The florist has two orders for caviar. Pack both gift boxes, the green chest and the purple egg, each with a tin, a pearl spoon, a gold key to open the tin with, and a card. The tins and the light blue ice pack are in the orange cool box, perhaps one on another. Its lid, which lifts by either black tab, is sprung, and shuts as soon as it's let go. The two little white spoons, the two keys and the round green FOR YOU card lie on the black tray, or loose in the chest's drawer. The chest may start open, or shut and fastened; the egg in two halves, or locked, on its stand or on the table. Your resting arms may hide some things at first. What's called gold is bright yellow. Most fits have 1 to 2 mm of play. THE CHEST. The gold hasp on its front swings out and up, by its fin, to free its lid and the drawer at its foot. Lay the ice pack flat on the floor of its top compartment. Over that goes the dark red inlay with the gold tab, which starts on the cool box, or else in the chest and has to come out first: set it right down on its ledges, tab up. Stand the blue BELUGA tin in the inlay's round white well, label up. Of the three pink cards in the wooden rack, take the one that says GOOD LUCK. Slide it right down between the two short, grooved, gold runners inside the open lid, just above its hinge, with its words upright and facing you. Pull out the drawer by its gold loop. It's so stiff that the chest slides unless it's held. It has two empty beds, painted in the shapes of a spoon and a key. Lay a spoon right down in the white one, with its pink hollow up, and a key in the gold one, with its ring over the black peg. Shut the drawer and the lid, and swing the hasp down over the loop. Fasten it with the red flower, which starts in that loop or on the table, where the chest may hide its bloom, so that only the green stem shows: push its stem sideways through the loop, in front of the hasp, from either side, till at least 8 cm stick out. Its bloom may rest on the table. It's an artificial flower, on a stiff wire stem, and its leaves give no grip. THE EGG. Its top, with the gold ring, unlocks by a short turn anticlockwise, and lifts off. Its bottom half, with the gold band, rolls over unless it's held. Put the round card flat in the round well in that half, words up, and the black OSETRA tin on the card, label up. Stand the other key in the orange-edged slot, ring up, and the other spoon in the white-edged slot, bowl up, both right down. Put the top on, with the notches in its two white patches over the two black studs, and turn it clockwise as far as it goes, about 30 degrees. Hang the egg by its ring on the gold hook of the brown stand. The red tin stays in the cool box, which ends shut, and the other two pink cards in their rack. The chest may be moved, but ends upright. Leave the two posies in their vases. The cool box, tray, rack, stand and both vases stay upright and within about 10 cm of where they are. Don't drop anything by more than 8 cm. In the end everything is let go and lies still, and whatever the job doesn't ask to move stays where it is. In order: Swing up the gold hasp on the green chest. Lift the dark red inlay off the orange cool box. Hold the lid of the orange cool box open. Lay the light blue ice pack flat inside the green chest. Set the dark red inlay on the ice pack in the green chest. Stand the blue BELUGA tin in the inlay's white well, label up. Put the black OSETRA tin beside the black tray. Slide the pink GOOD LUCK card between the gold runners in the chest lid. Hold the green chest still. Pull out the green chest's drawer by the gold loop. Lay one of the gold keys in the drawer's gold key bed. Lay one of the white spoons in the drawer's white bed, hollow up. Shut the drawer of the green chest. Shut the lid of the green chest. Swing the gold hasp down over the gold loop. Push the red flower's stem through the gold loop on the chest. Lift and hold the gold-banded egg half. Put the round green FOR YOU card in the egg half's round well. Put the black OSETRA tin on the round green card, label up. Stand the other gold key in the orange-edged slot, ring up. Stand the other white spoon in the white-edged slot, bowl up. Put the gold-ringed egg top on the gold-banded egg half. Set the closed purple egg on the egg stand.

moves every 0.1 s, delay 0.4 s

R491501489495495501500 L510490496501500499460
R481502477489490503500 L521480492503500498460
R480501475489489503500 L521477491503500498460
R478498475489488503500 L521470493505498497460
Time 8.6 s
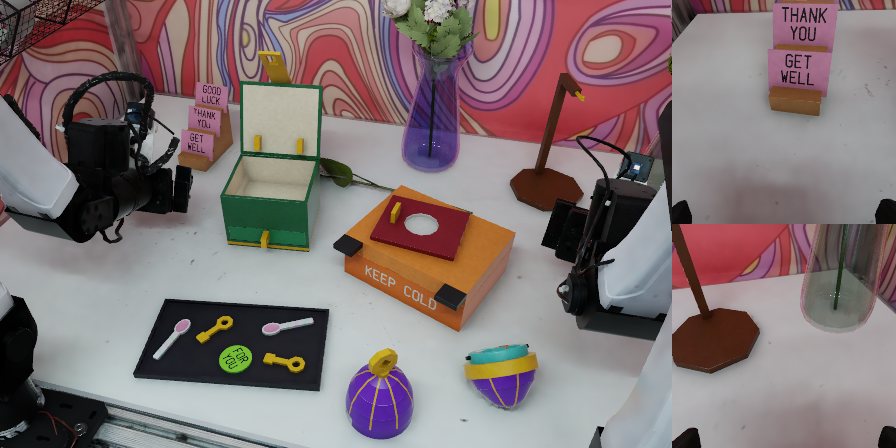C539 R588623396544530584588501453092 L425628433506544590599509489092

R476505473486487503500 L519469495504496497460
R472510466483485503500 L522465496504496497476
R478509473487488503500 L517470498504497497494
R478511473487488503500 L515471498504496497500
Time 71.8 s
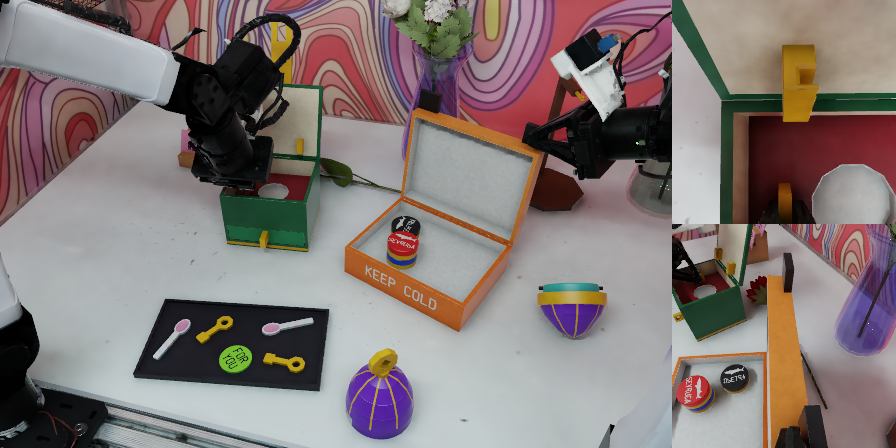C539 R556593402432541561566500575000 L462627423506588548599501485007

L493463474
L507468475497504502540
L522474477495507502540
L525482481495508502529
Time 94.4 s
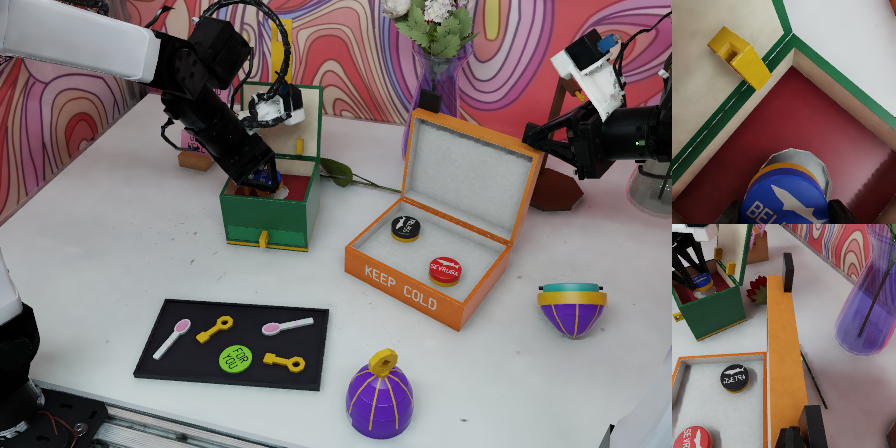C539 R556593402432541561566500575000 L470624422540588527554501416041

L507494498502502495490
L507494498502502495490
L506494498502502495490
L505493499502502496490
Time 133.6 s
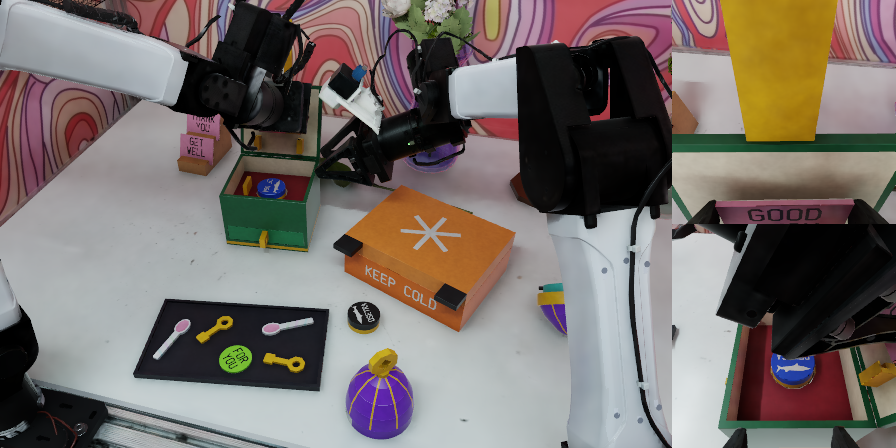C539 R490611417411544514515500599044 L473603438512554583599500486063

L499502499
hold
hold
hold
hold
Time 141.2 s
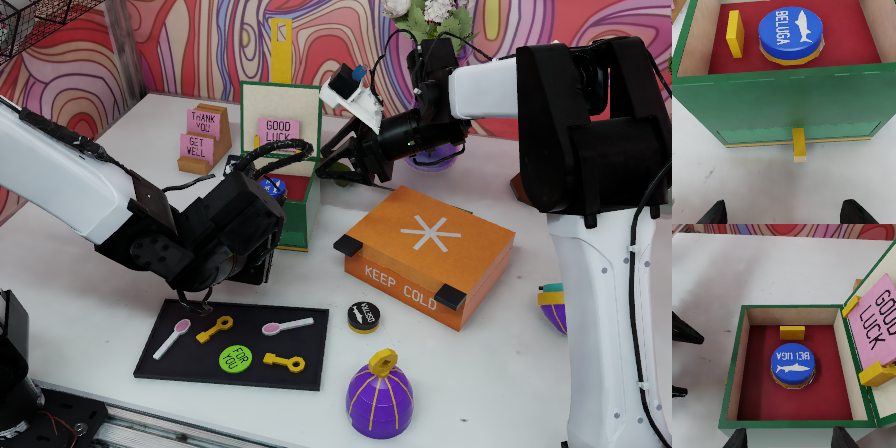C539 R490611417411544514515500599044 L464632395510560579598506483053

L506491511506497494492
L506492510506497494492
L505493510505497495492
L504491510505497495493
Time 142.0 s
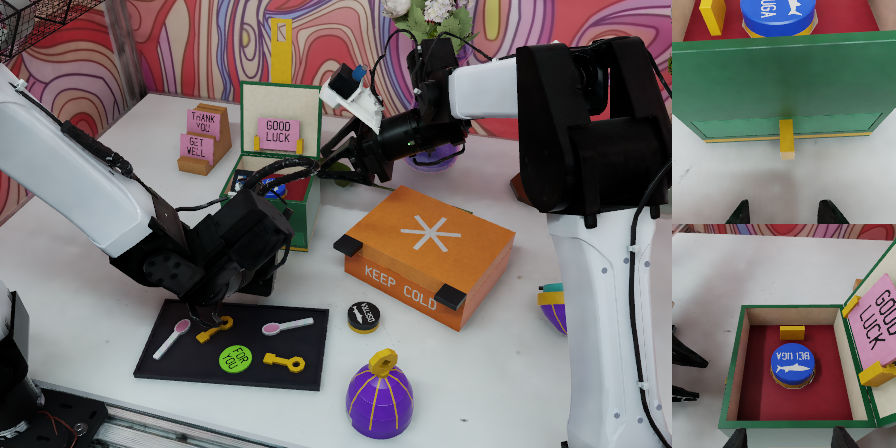C539 R490611417411544514515500599044 L466637396511560580598505483030

L502486509505497495500
L502485509505497495500
L502486508505498496500
L501488506504498497500
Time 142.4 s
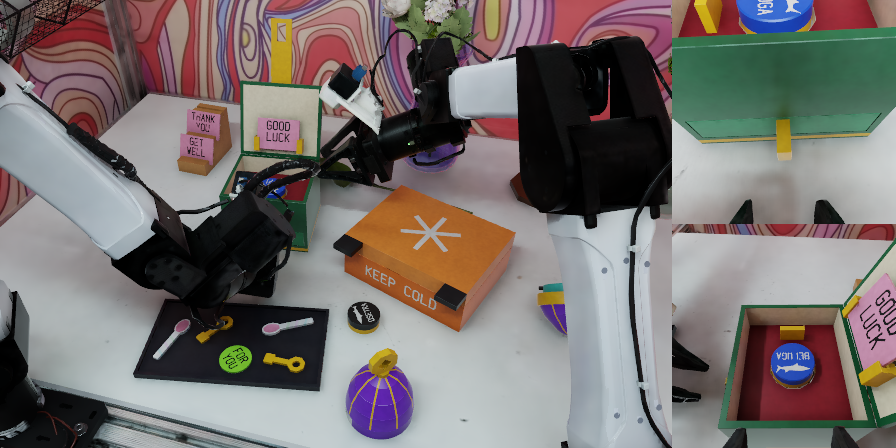C539 R490611417411544514515500599044 L466637396511559580599504483029

L501490504503499498500
L501493503
L501495502
L501498501
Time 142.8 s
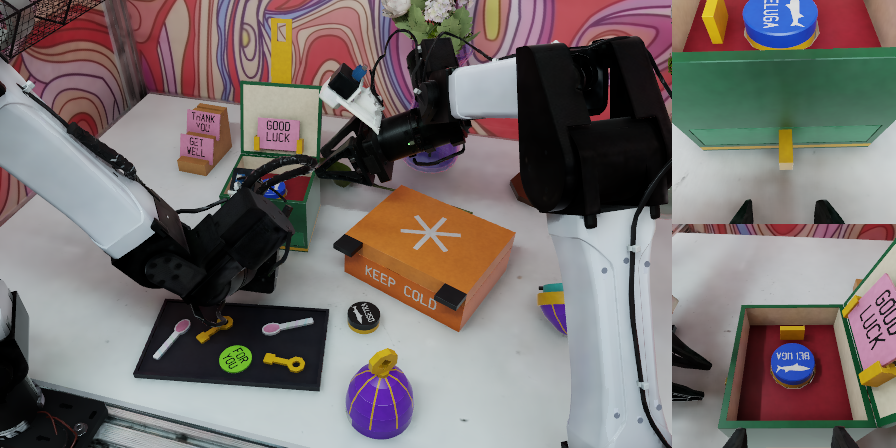C539 R490611417411544514515500599044 L466635397511557582599502485029

hold
hold
hold
R490505502 L503503506
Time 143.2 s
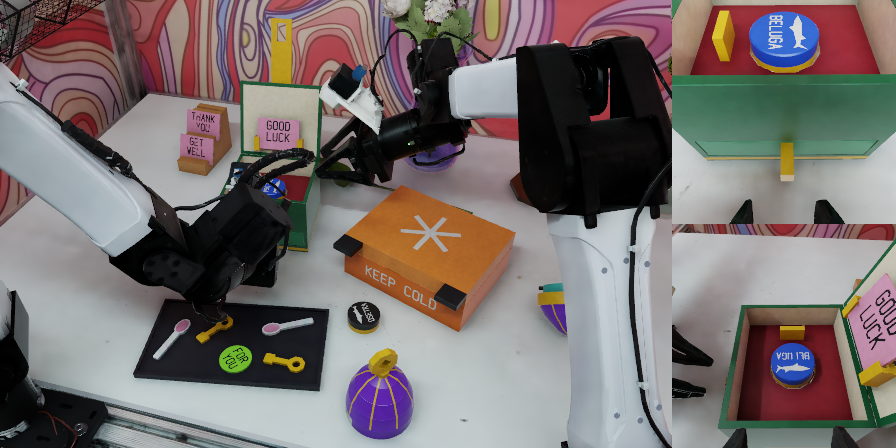C539 R490611417411544514515500599044 L466634398511555583599501486029

R482509504 L505505511500501499500
R479512505 L506507512
R477515504 L507511510
R480513504 L508512507499503500500
R485509505 L508511506498503500500
R490508505 L508510505498503500500
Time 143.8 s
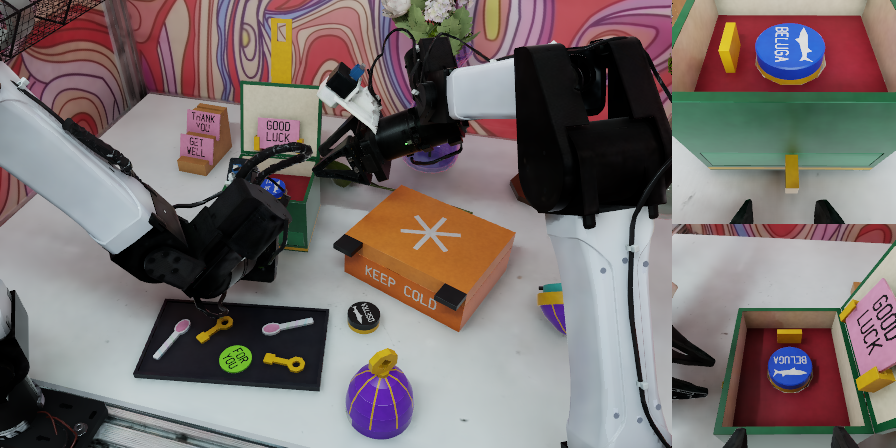C539 R488612417411543514515499599044 L466633401510554584599501488029

R493510504 L508510505498503499500
R495510503 L507510504498503499500
R495513501 L506511503498503500500
R495515500 L505511503498502500500
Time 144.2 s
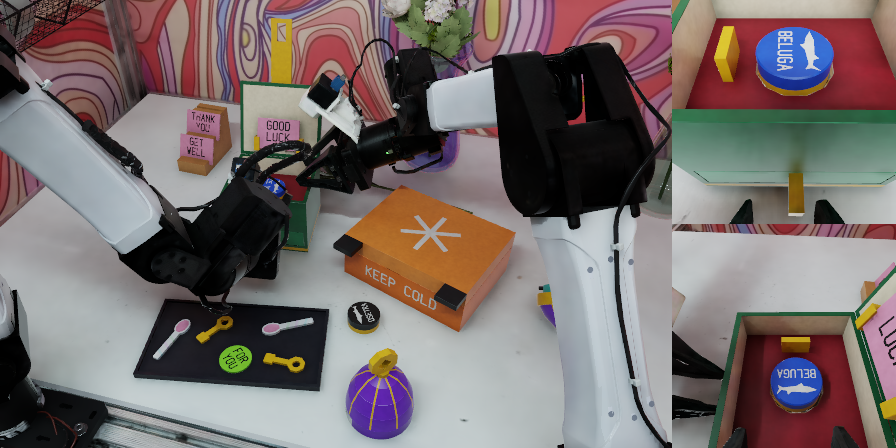C539 R483615418411543514515500599044 L466635404510553584599502488029

R496515499 L505511502497502500500
R496517497 L505510501497502500500
R496517496497500499500 L506508499497503500500
R497516496497500499500 L506509498497503500500
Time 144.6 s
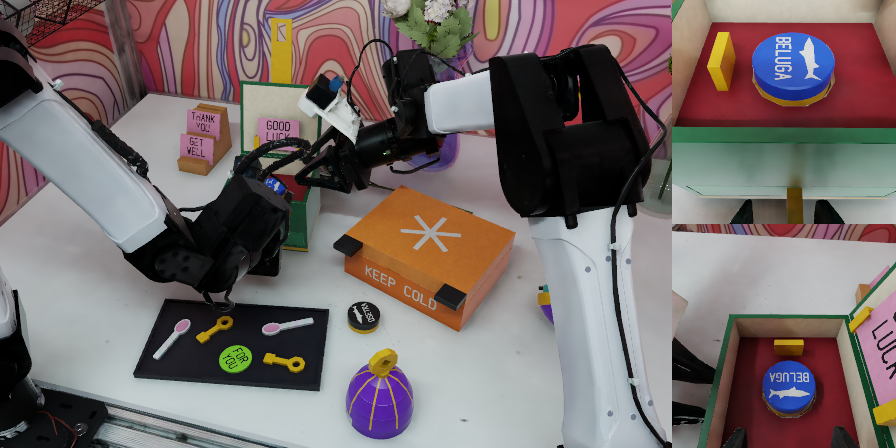C539 R483615419411542515516498599044 L467635405510553584599501487029

R496514496497500499500 L505509498497503500500
R496513496497500499500 L505509498498502500500
R496512496497500499500 L504507498
R496512496497500499500 L503504499
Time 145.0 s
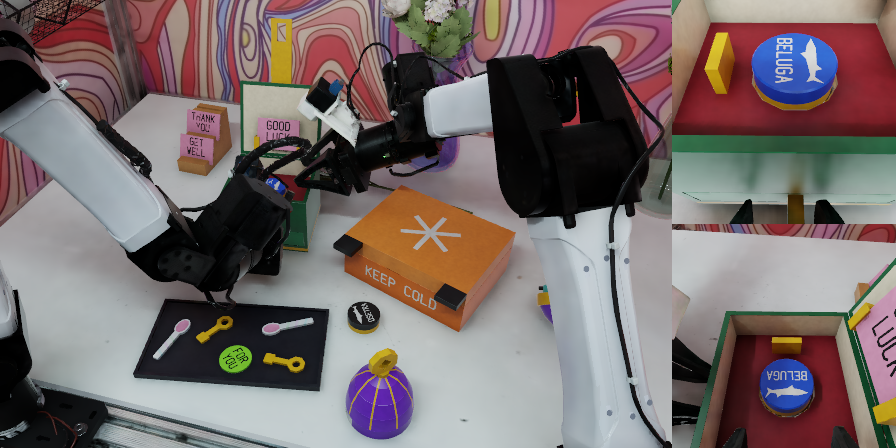C539 R483617419411542515516498599044 L467636406510553584599501488029

R497511497497500499500 L502501499
R498507498 L502500500
R500506499
R500506499
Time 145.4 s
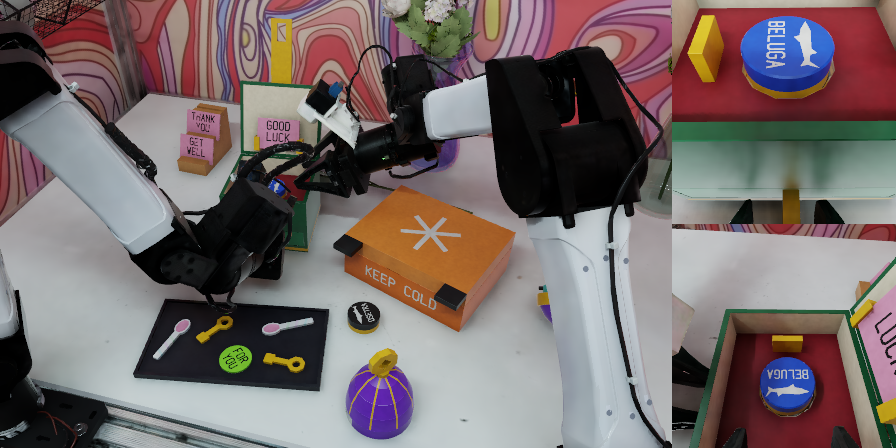C539 R482618419411543515516498599044 L467638406511555583599502486029

R500506498
R500506498
R500506498
R500506498
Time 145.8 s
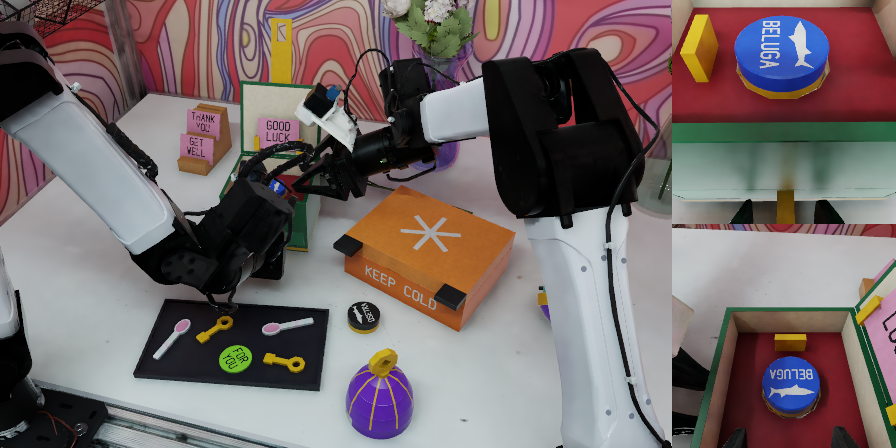C539 R482618419411543515516499599044 L468638406512555583599501486029

R500505498
R500505499
R500505499 L500500499500500500471
R500505499 L500500499500500500471
R500505499 L499500500500500500490
R501505499 L499500500500500500493
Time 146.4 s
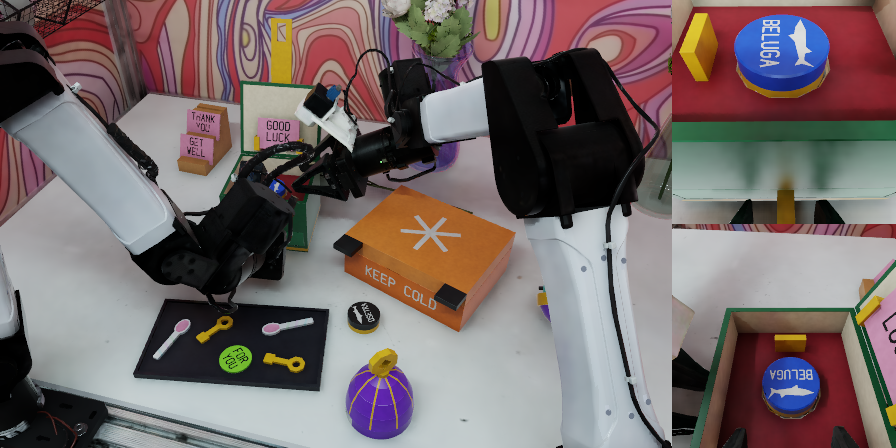C539 R482618419411542515516499599044 L468638406511555583599501486029

R500505499 L499500500500500500493
R501505499 L499500499500500500493
R500505499
R500505499
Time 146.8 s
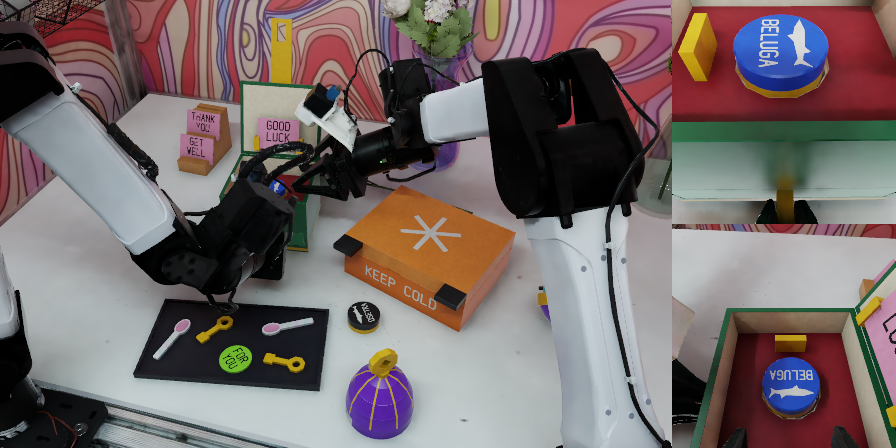C539 R482618419411542515516499599044 L468638406512555583599501486008

R501505499
R500505499
R500505499
R500505499
R501505499
R501505499
R500505499 L498500490
R500505499 L496501480
R501505499 L493502472
R501505499 L492502467
R501505499 L492502467
R501505499 L492502468
R501505499 L493502470
R501505499 L493502473
R501505499 L494502477
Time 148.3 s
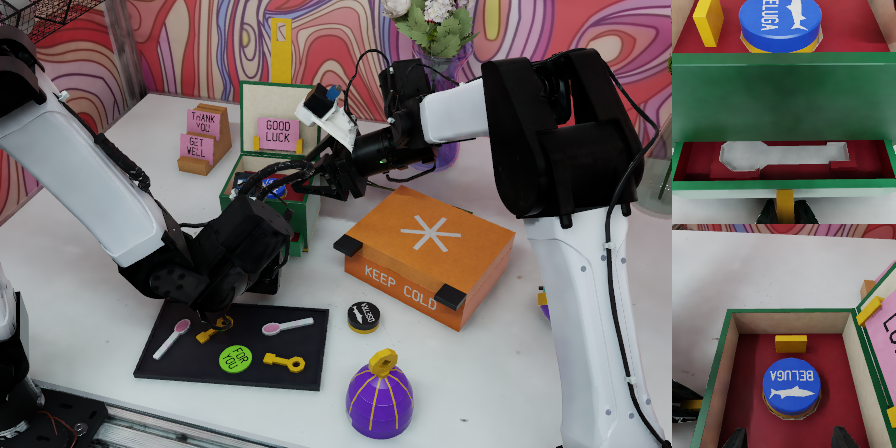C539 R482618419410542514515499599044 L467638398512554583599501485008

R501505499 L495502484
R501505499 L495501486
R501505499 L496501487
R501505499 L496501486
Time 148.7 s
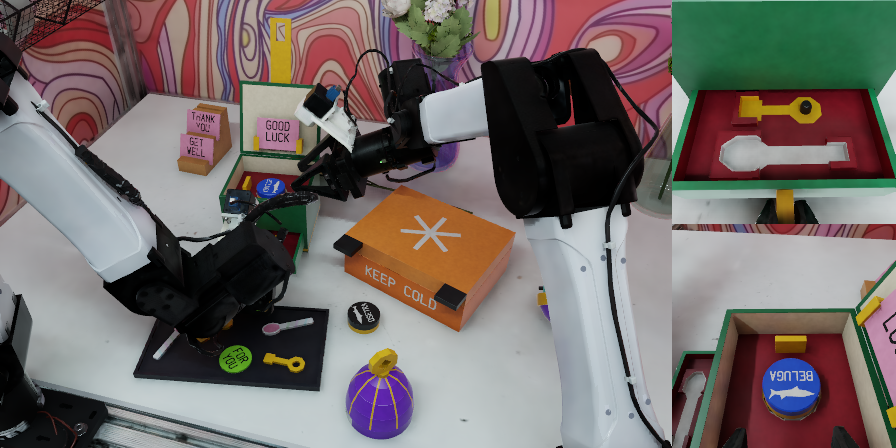C539 R482618419410542514515499599044 L466638390512554584599501486008

R502505500 L496501486498500501493
R502505499 L497501487
R502505499 L497501487
R502505499 L497502490
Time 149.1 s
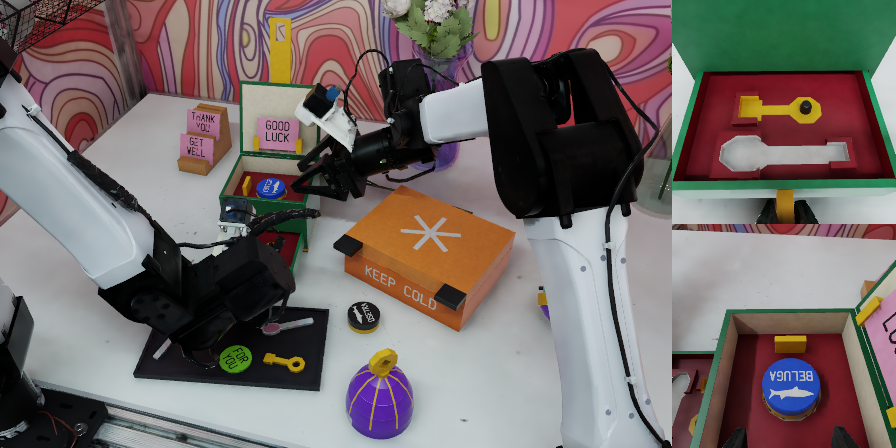C539 R482618419410542514515499599044 L465638386512553584599501486008

R502505499 L498501492
R502505500 L498501495
R502505500 L499501495
R502505499 L499501495
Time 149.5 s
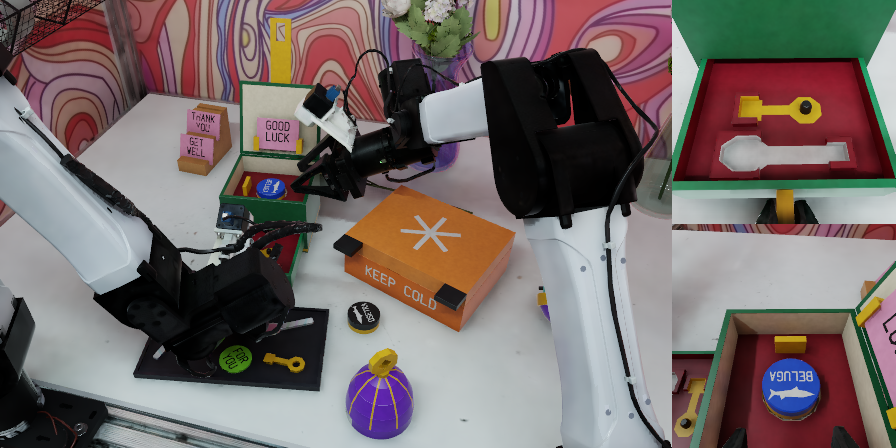C539 R482618419410542514515499599044 L465638384512554584599501486008

R502505500 L499501495
R502505499 L499501495
R501504499 L499501495
R501504499 L499501495
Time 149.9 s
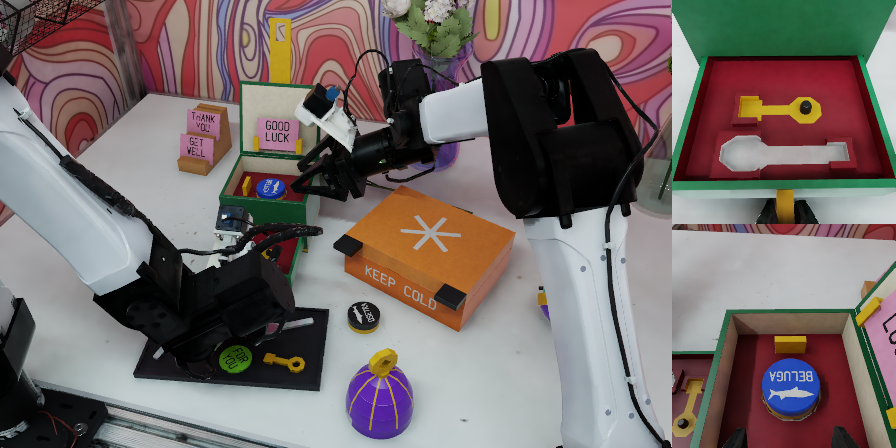C539 R482618418410542514515499599044 L465638384512554584599501486008

R501504500 L499501495498500500519
R501504500 L499501495498500500519
R501504499 L499501496498500500515
R501504499
R501504499
R501504499 L501498501
R501504499 L502498501
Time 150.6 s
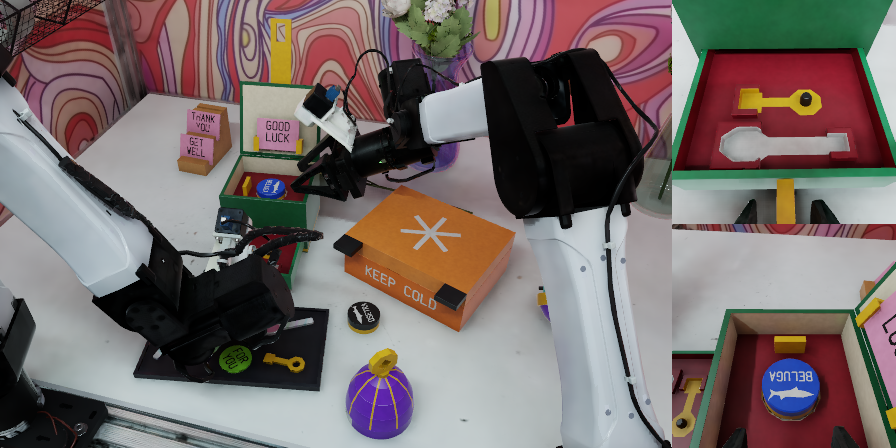C539 R482618419410542514515499599044 L464639382512555583599501486025

R501504499 L502498501
R501504499 L502499501
R501504499
R501504499
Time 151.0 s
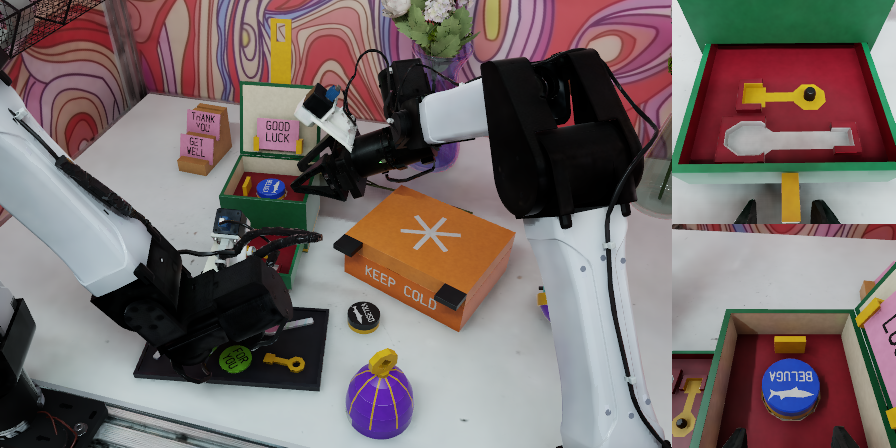C539 R482618419410542514515499599044 L464639382511555582599501486025

R501504499
R501504499
R501504499
R501504499 L499490497501500501500
R501504499 L496482493
R501504499 L496474491500500502500
R501504499 L494472490500500503500
R501504499 L493483491499507507500
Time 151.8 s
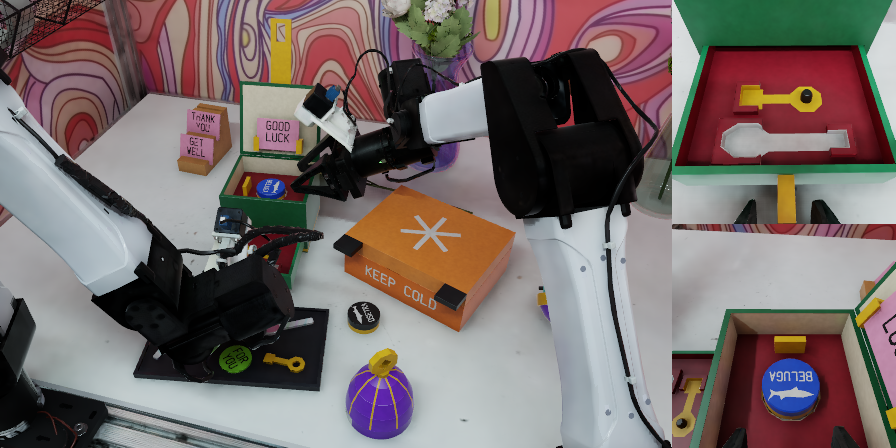C539 R482618419410542514515499599044 L464639382511555582599501486025

R501504499 L492494491498514511500
R501504499 L493503490496520514500
R501504499 L494509489495523516500
R501504499 L498510487494525515500
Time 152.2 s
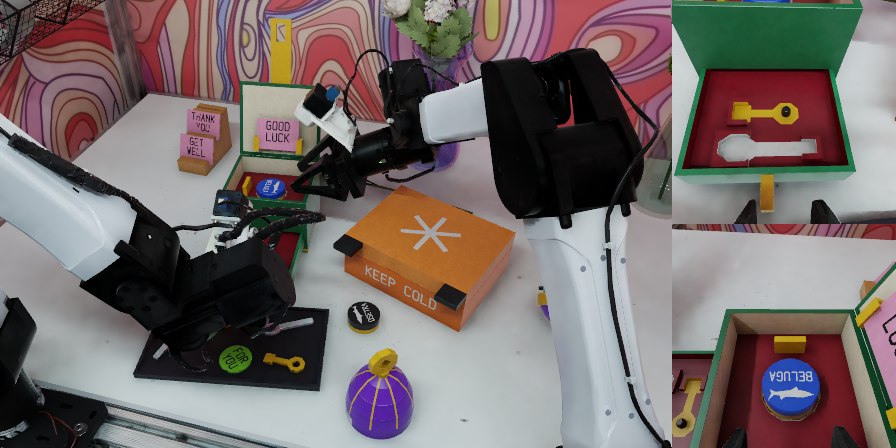C539 R482618419410542514515499599044 L467629379516555582598497483025

R501504499 L499510488494526515500
R501504499 L499510488494526514500
R501504499 L500510487494527514500
R501504499 L500511486494527514500
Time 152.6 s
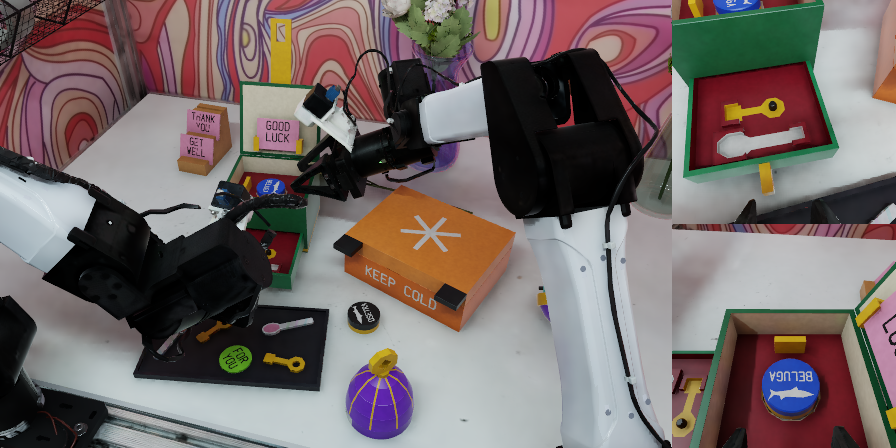C539 R482618419410542514515499599044 L466627376526561575593505463025

R501504499 L499512485494527514500
R501504499 L498513485494527514500
R501504499 L497514484494528514500
R501504499 L497513483493528514500
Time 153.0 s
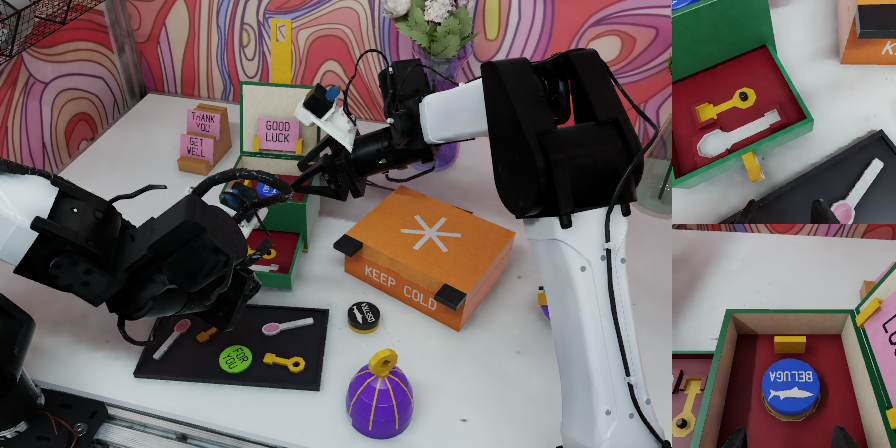C539 R482618419410542514515499599044 L468627373538568563579511439025

R501504499 L498512483493528514500
R501504499 L500509482493528513500
R501504499 L503504483493528511500
R501504499 L505501483493528510500
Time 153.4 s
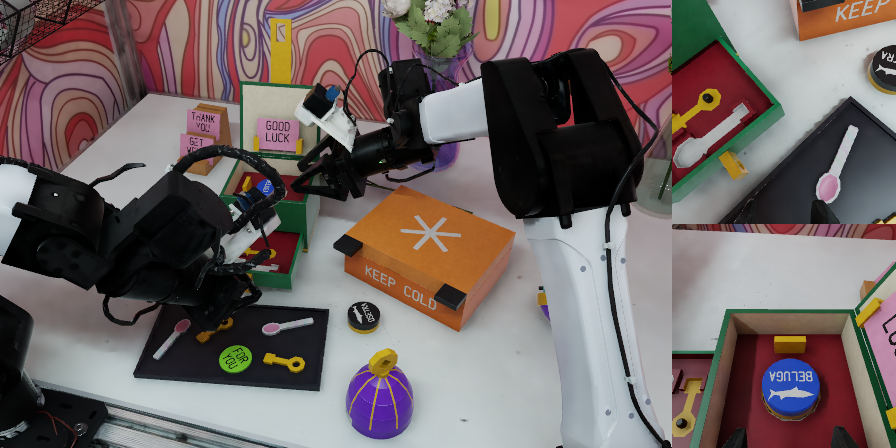C539 R482618419410542514515499599044 L468628371543574551563515424025

R501504499 L504503483493528510500
R501504499 L502505483492528511500
R501504499 L501506482492528511500
R501504499 L501504482492528510500
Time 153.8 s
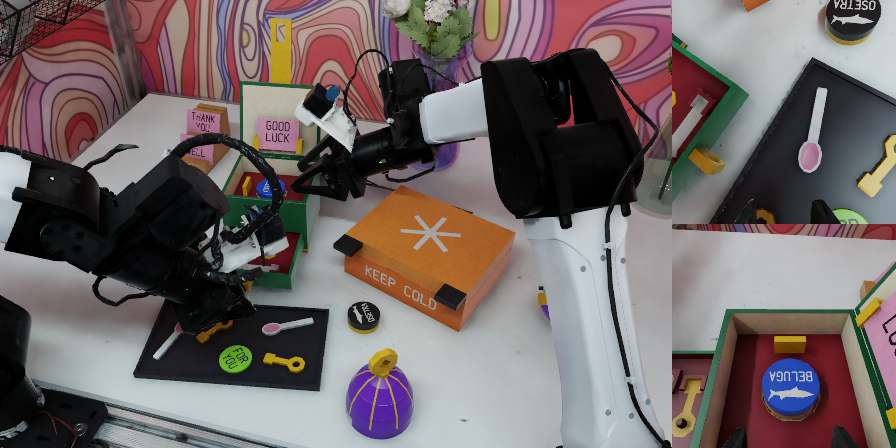C539 R482618419410542514515499599044 L469629367545582535540516410025

R501504499 L501504482492528510500
R501504499 L500504482491527510500
R501504499 L500504482491527510500
R501504499 L499504483491526510500
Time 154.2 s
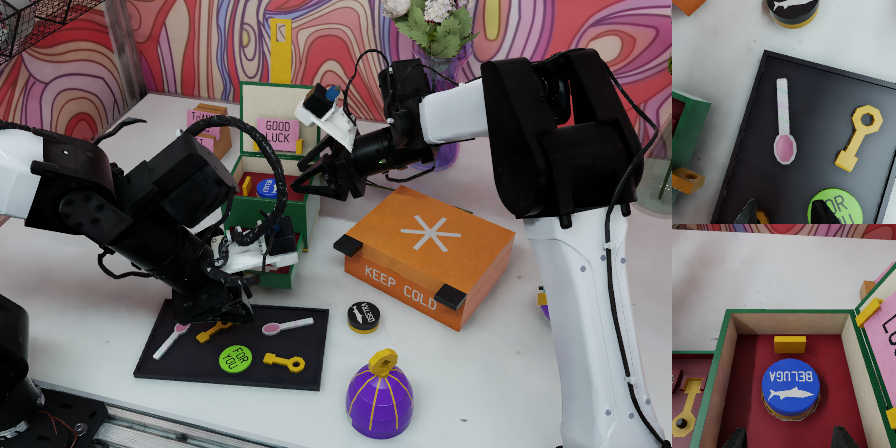C539 R482618419410542514515499599044 L470630364542589517512514402025

R501504499 L499503484491525510500
R501504499 L498503487493518507500
R501504499 L497503489494511504500
R501504499 L495504491495506502500
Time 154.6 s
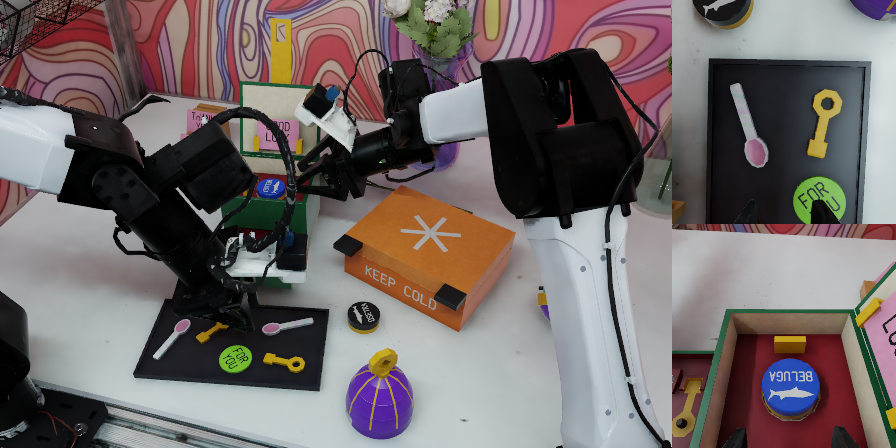C539 R482618419410542514515499599044 L472630361536593504490509401025

R501504499 L496503493496503502500
R501504499 L498503495496502501500
R501504499 L498503495496501501500
R501504499 L499502496496501501500
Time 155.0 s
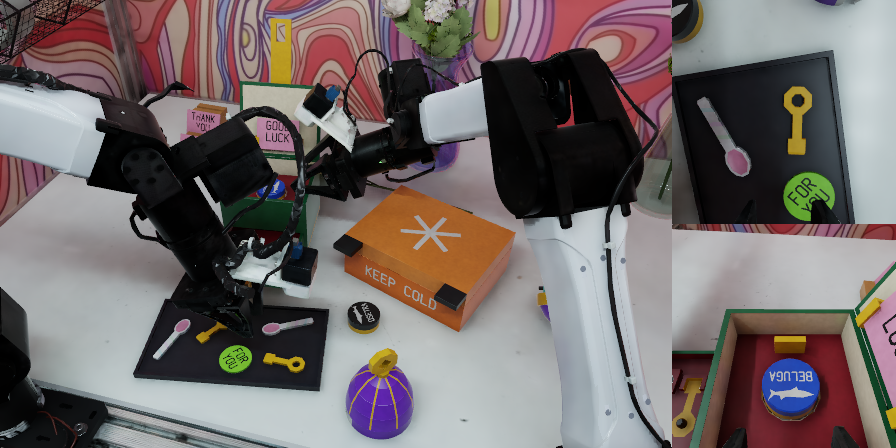C539 R482618419410542514515499599044 L472630359531595497476505403025

R501504499 L499502498
R501504499
R501504499
R501504499 L501498500
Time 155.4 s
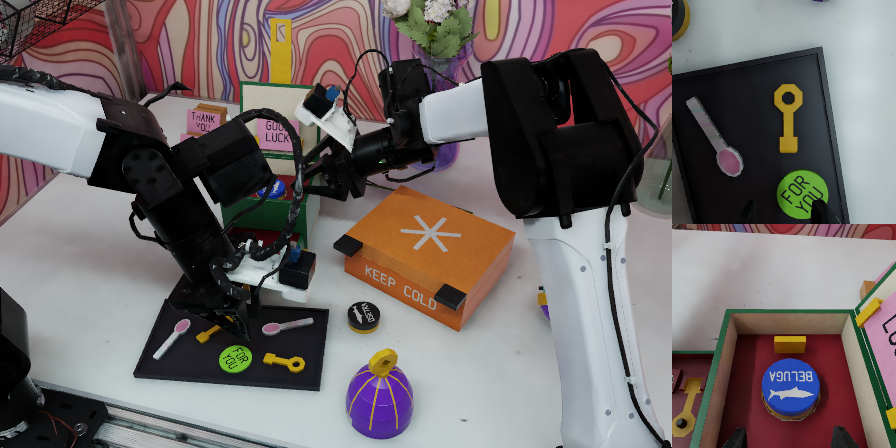C539 R482618419410542514515499599044 L472631358531595494474503403025

R501504499 L501499501
R501504499
R501504499
R501504499
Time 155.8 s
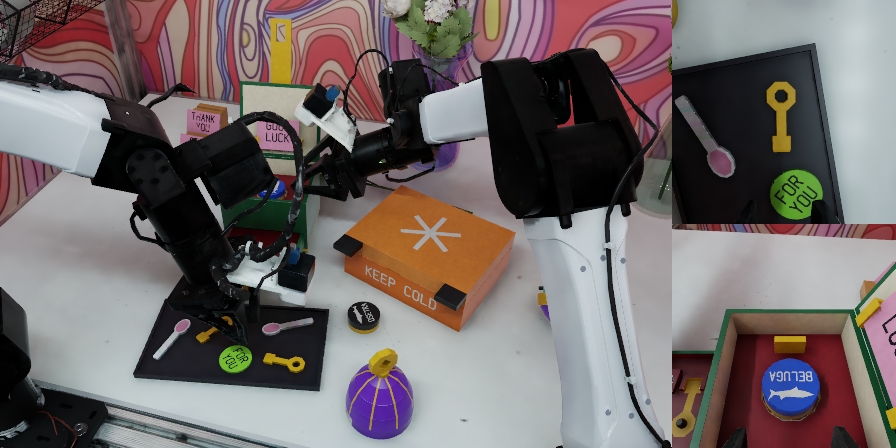C539 R482618419410542514515499599044 L471631357530595492474501403025

R501504499 L511506498501500499500
R501504499 L519511496
R501504499 L524512496
R501504499 L521513498502499497500
R501504499 L517512501503497497500
R501504499 L512511502503497497500
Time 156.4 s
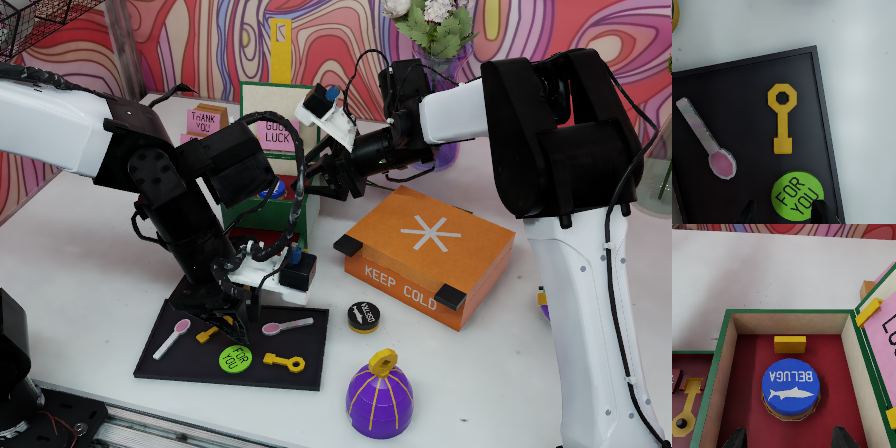C539 R482618419410542514515499599044 L473633357529595492473500404025

R501504499 L507514500
R501504499 L503515499
R501504499 L500515499
R501504499 L500515498
